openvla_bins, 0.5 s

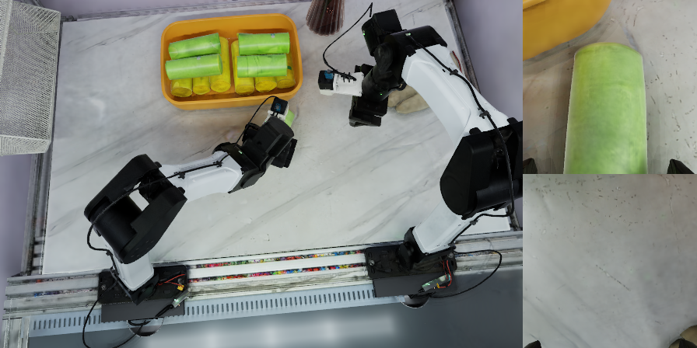R 215 -153 869, -17 24 96, 18 -95 27, 77. L 32 -90 942, 26 -37 89, 93 35 -12, 78. Camera 909, -1 -30 -95

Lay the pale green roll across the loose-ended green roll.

128 128 128 128 128 128 210 128 131 138 128 127 128 212
